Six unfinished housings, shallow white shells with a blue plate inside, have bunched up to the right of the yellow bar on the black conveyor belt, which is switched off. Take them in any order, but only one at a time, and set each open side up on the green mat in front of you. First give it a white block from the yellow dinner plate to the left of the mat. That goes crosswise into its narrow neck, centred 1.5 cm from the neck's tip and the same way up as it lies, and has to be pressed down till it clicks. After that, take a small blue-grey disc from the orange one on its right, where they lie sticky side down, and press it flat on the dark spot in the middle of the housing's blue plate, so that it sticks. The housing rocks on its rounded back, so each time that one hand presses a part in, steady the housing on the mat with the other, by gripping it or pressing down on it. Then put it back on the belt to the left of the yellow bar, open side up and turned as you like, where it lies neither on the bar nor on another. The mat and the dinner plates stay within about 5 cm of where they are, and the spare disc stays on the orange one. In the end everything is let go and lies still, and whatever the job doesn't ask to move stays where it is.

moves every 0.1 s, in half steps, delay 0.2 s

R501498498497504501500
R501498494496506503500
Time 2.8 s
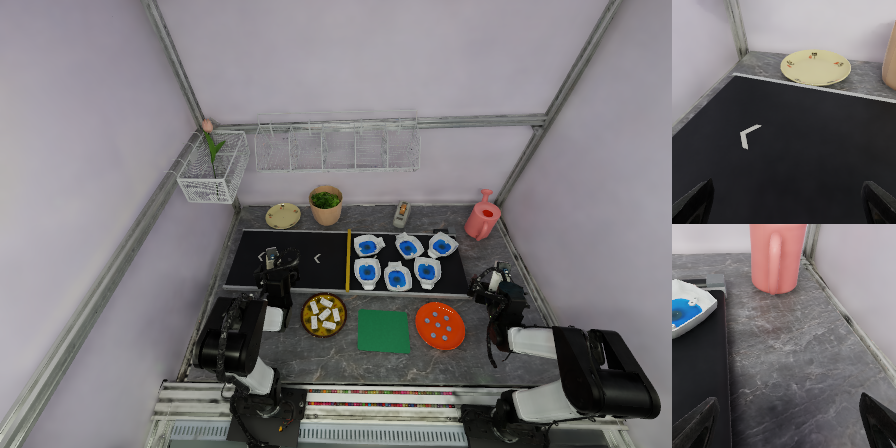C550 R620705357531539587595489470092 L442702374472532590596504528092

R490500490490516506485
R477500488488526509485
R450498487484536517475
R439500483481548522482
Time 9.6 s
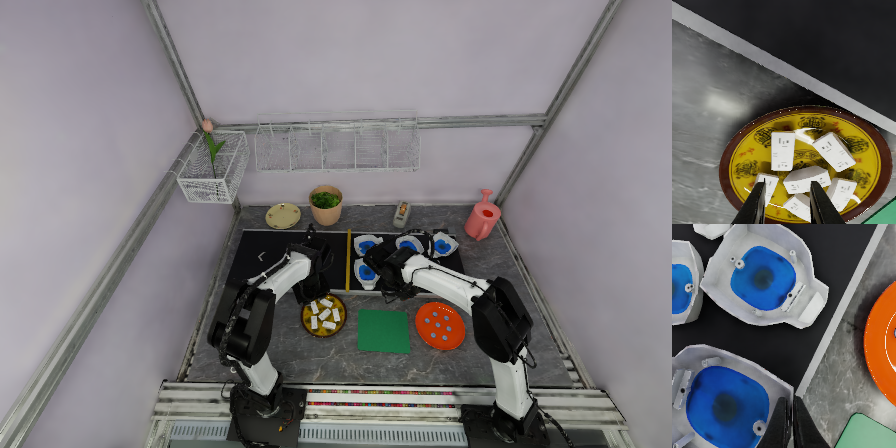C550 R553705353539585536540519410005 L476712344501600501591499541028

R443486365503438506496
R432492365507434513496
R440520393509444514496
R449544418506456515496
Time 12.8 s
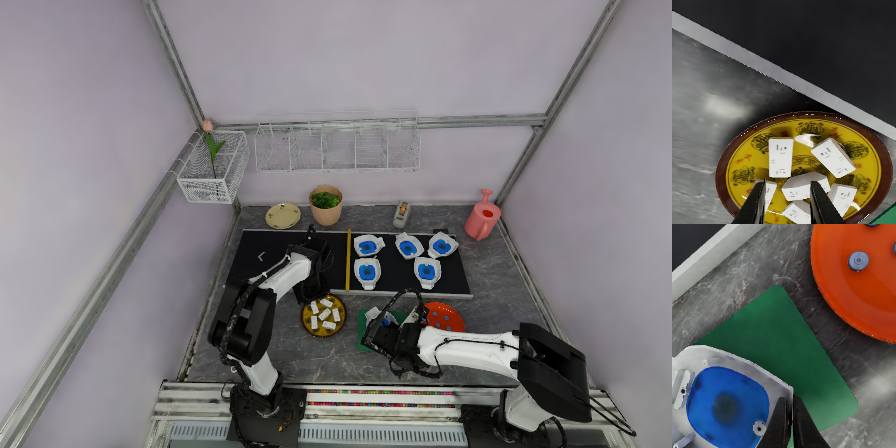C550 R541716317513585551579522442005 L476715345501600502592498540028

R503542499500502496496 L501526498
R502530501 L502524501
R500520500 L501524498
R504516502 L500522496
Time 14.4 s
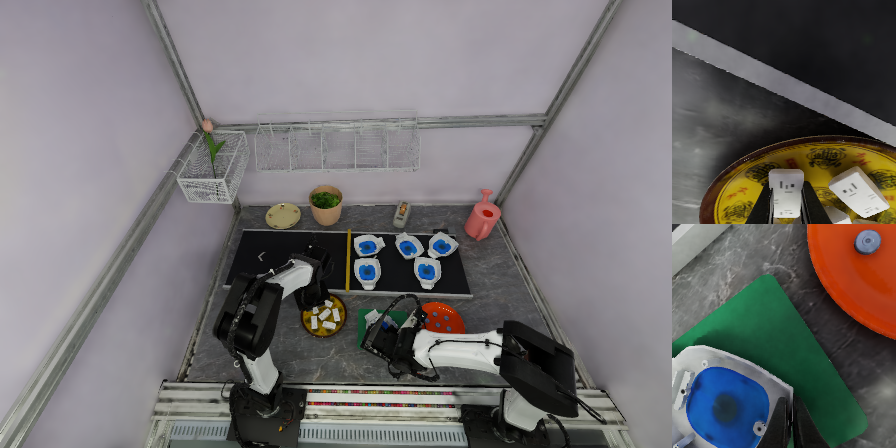C550 R541722317514585551578522442005 L475722344501600502592499538018

R504502497 L500426496
R504502497 L507410495500502500490
R504502497 L518406501504504497490
R504502497 L550432491503524499490
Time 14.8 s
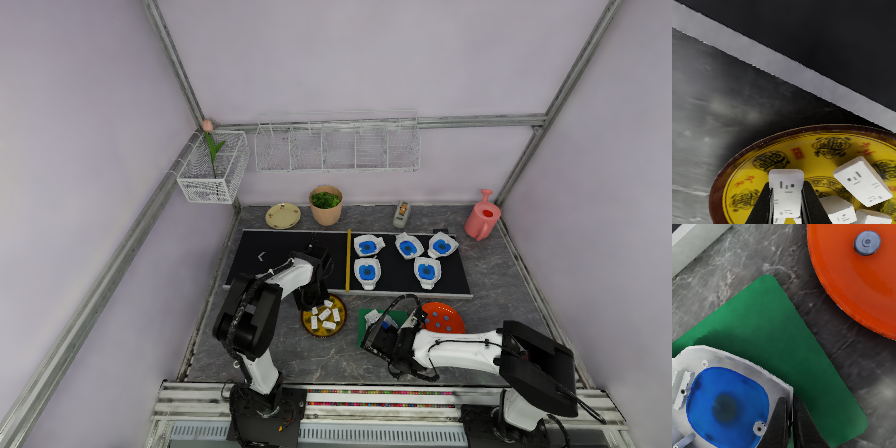C550 R541722317515585551578522442005 L475719343500600500593500538018

R504502497 L577460480498540499490
R504502497 L617476472498578499490
R504502497 L640486473498604499490
R504502497 L648490475498628499490
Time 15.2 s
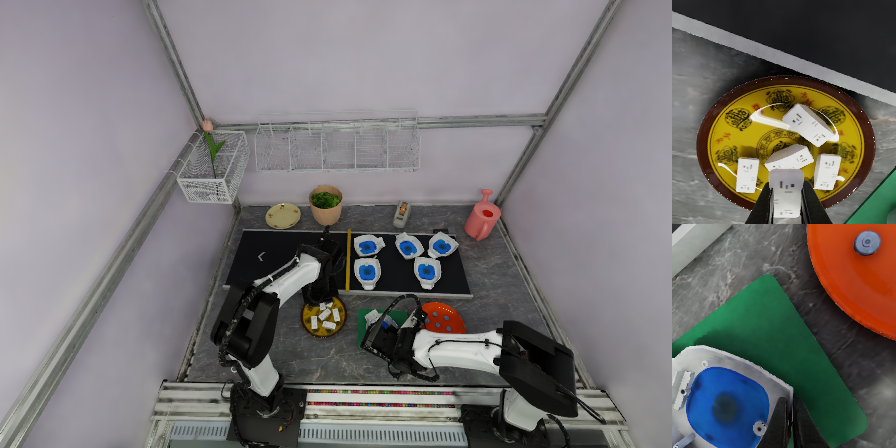C550 R541722317515585551578522442005 L487710340501600501598499517018

R504502497 L641488479498638499490
R504502497 L619486485501634498490
R504502497 L603488490501626498490
L574498494501598498490
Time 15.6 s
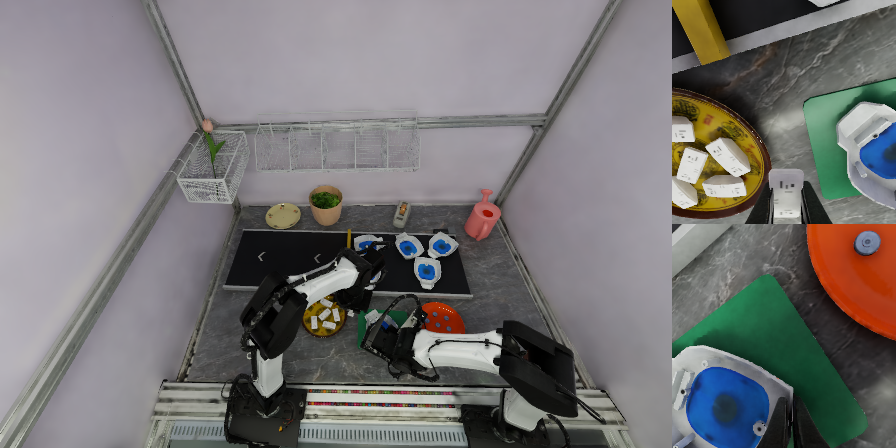C550 R541722317515585551578522442005 L510711336501600500591499459018

L553508499501574498490
L526510503501544498490
L514506508501524498490
L512498511502510496490
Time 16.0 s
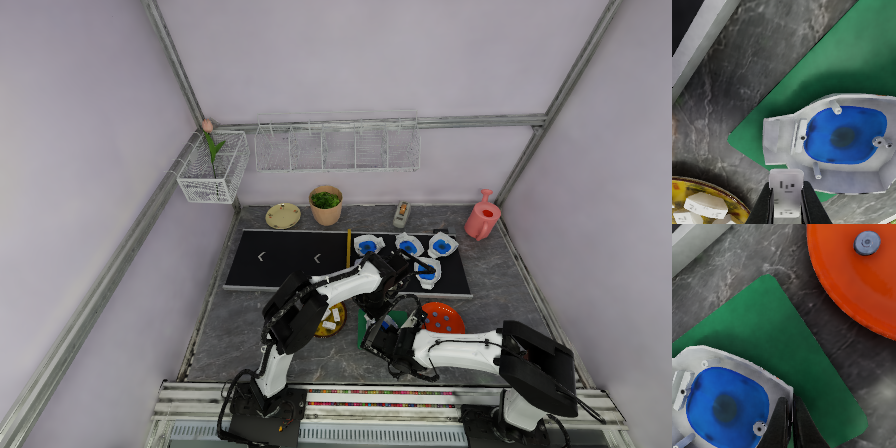C550 R541722317515585551578522442005 L521713333500600498561498421017

L512496511502504496490
L512494511
L512492511
L512492511503500495490
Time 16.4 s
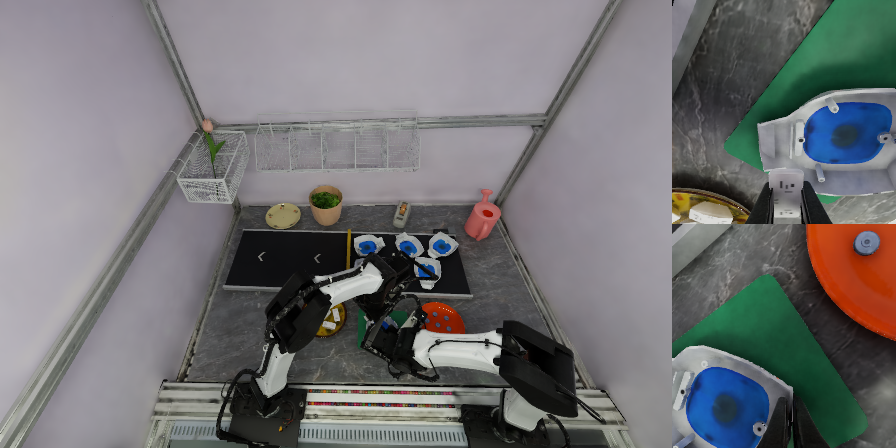C550 R541722317515584551578522442005 L521714333499600498555498417017

L512490511503500495490
L512492511503500495490
L510494507
L505498503
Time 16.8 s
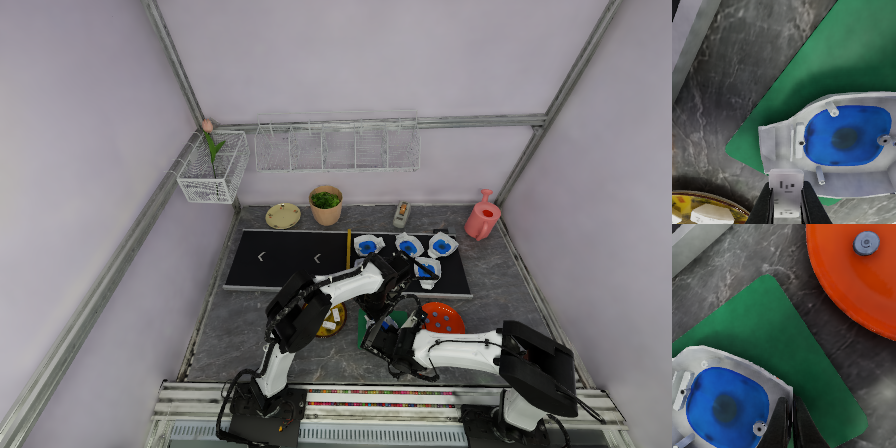C550 R542722317515584551578522442005 L522714334500600498555499416017

hold
hold
L505514507
L509528514501502498490
L508530511
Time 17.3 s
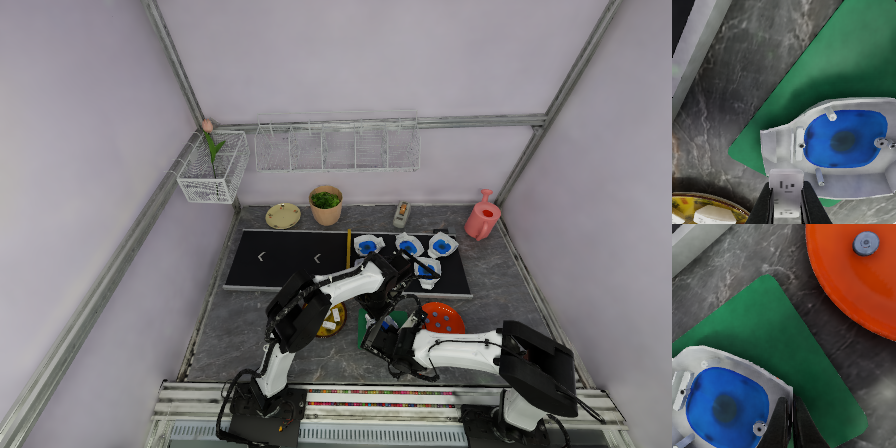C550 R542722317515584552578522442005 L523713334501600499555499416017

L502524508
L498516504
L493514501
L488516496
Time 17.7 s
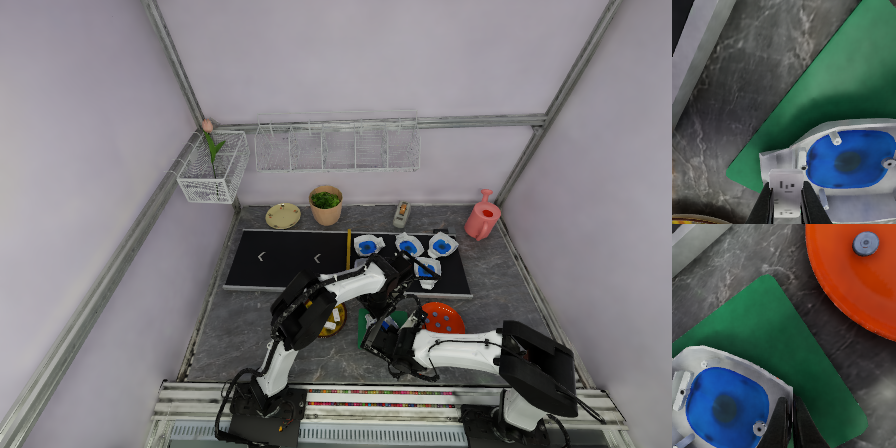C550 R542722317515584552578522442005 L525716336503600500553499415017

L485516494
L485516494495498504490
L485514494495498504490
L487512495497498505490
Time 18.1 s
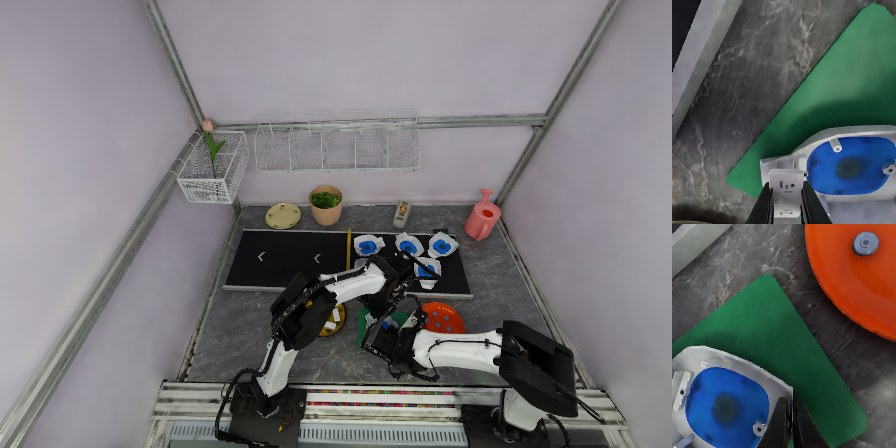C550 R542722317515584552578522442005 L526717336503600501553499415017

L486510497
L486508497
L487508495
L488508496
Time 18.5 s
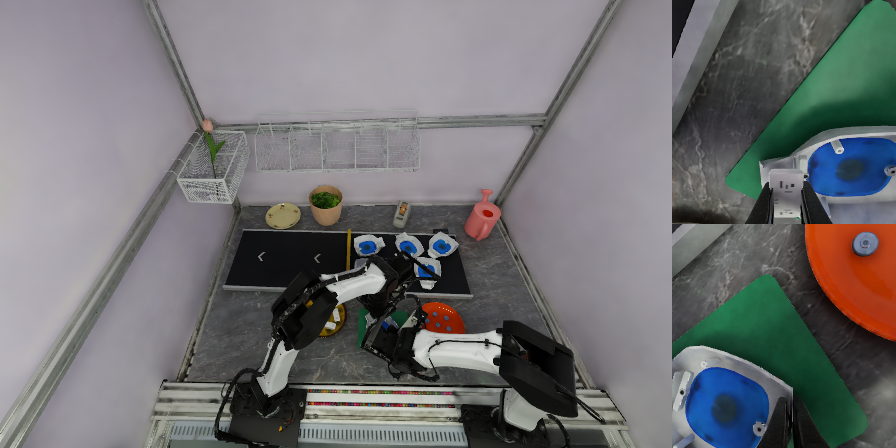C550 R542722317515584552578522442005 L525718336503600500553499415017

L489506494
L488504493
L489504492
L489504492495500504490
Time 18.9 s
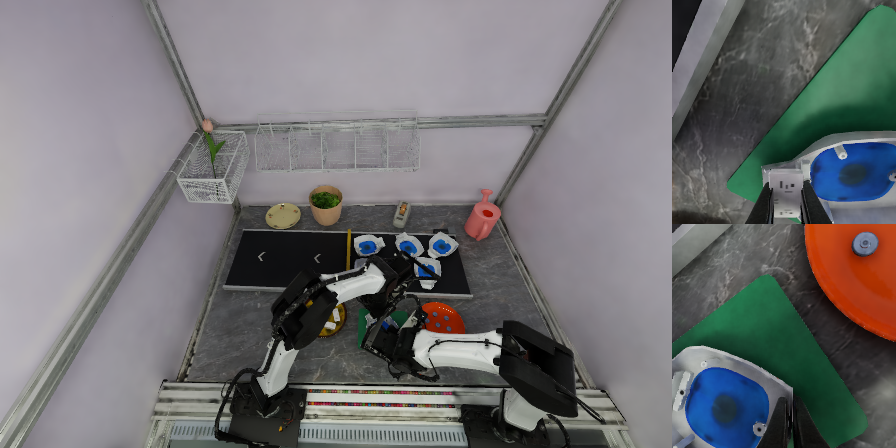C550 R542722317515584551578522442005 L526718337504600501553499416017

L489502492495500504490
L489502492495500504490
L489502492
L489502492
L489502492
L489498492
L487492491
L487492491
L489490492
L489492492
L489492492
L489492492
L490494493
L490496493
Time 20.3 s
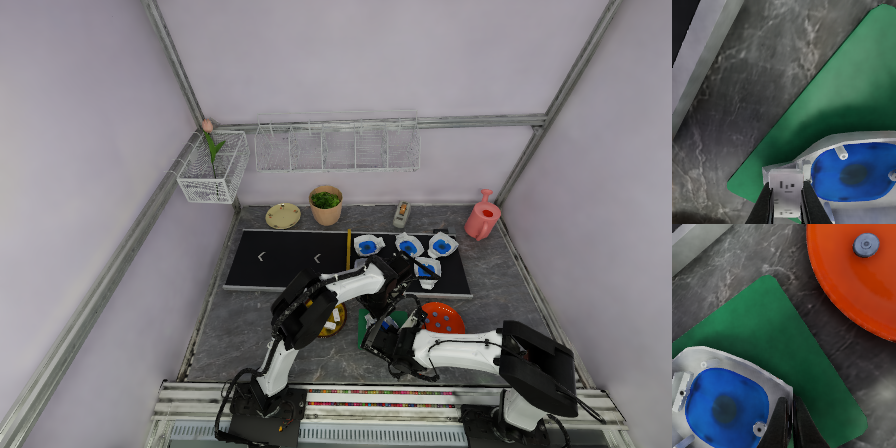C550 R542722317515584552579521442005 L525718337504600500554498416017

L492500493
L492502493
L494506494
L494506494
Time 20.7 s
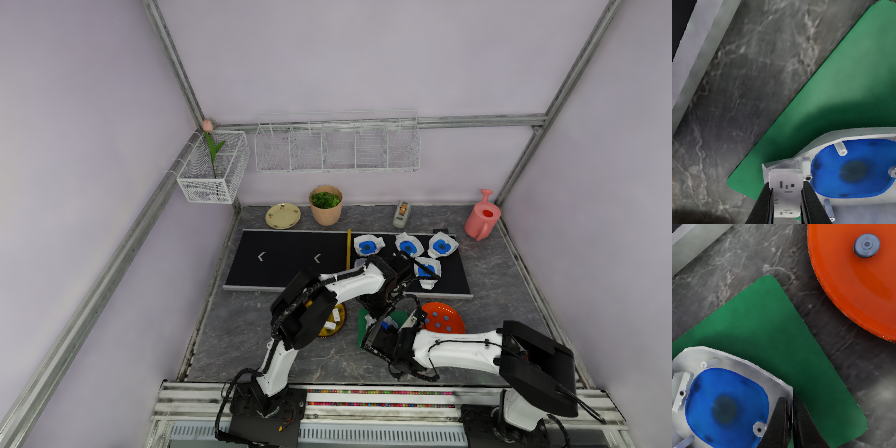C550 R542722317515584552579521443005 L525718336503600500554498416017

L494506494
L494506494
L494506494
L494506494
L494504494
L496504495
L496502498
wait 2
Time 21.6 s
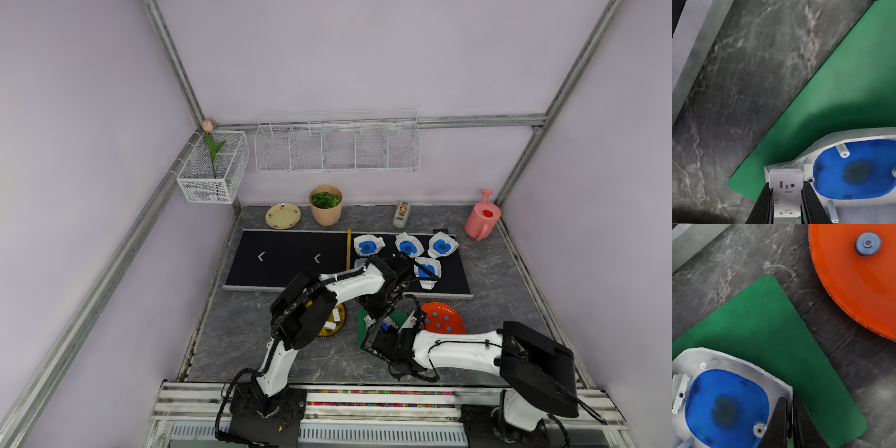C550 R542722317515585551580520443005 L524718336503600499554498416017

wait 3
L498488499
L498472499
L498462499
L502454501
L517462511507496492490
L544468533518492480490
L555476541521490473490
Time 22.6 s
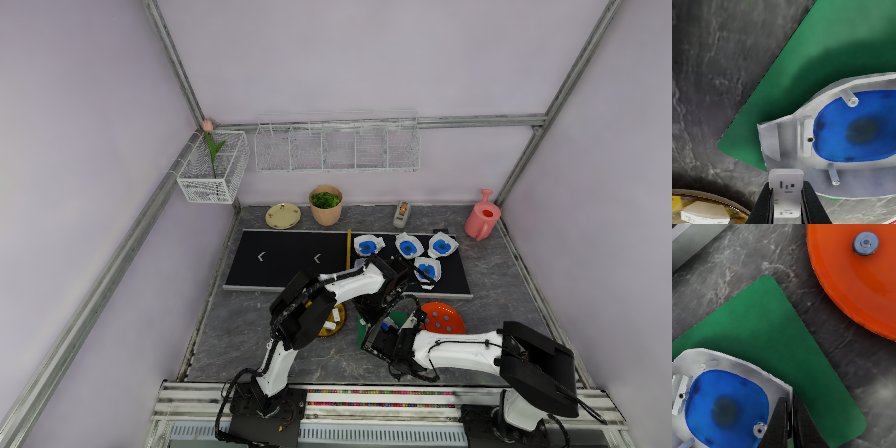C550 R542722317515585551579521443005 L516717330490599490554497416017

L555482541524490472490
L555482541524492472490
L560478544526494469490
L570472551527494467490
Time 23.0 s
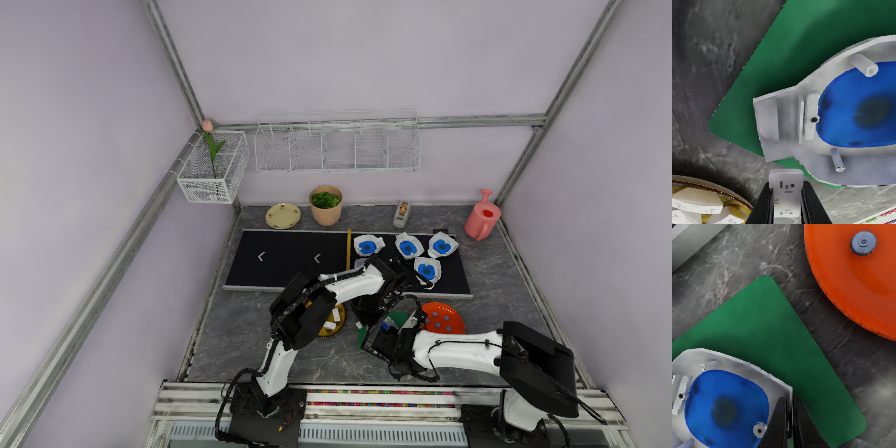C550 R542722317515585551579521442005 L514718328487598488556497417017

L571470554527496467490
L571470554527496467490
L571470554527498467490
L570472551526498469490
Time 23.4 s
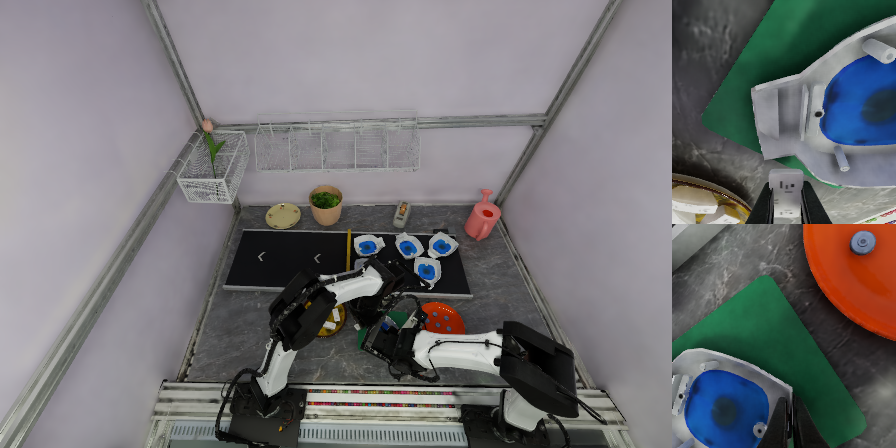C550 R542722317515585551579521442005 L514719328487598488558497418017

L561478547521498473490
L547488535516500479490
L532498522509500487490
L518502512507500492490
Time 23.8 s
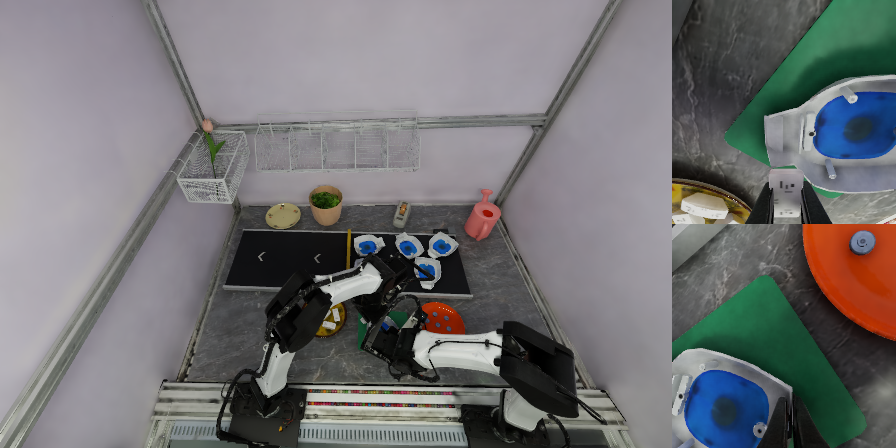C550 R542722317515585551579521442005 L519715332497600495559498419017

L512502507505500496490
L507502504
hold
hold
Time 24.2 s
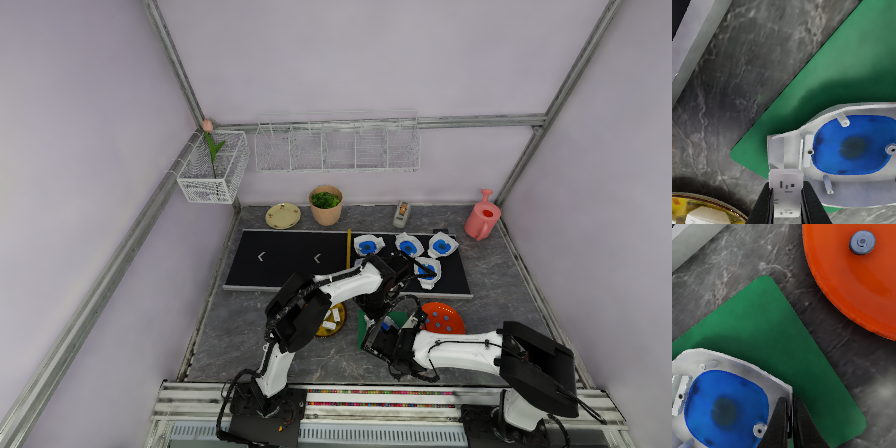C550 R542722317515585551579521442005 L522715334501600499559498419017

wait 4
L505506498498502499490
L512510499500504500490
L510512499
L507514499
L505518498
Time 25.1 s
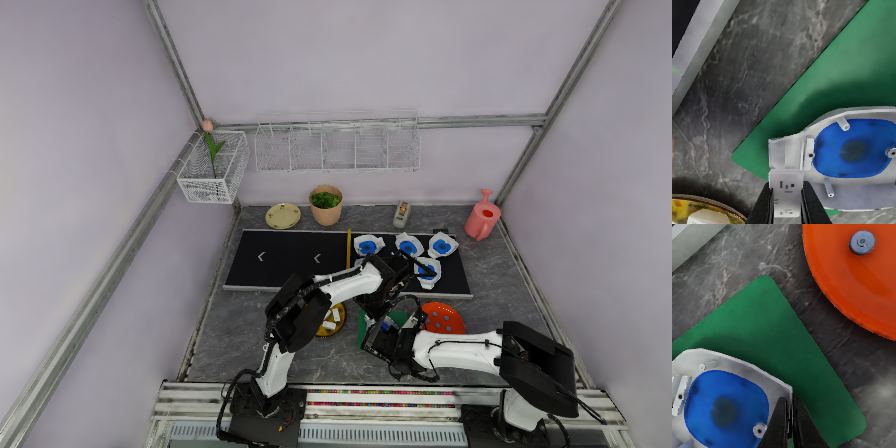C550 R542722317515585551579521442005 L522715335502600500559499419017

L503520499
L502522496
L500526496
L498526495495504504490
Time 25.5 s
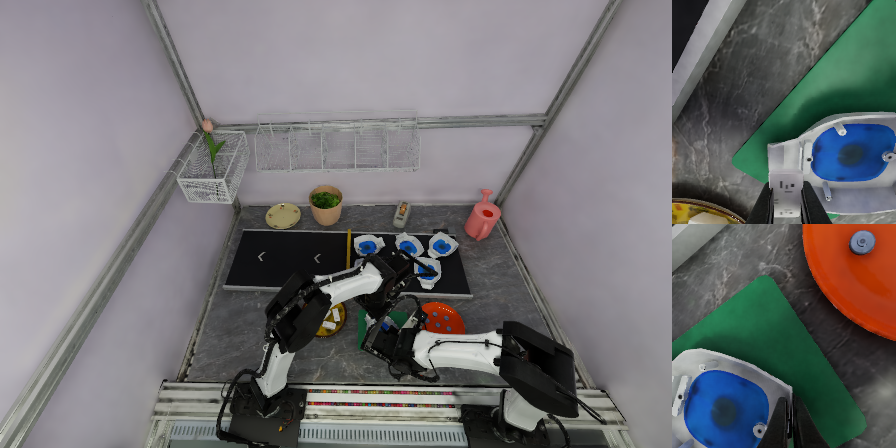C550 R542722317515585551579521442005 L523714335503600500559499419017

L497528494495504504490
L495530493494504506490
L495530493494502506490
L493530492494502506490
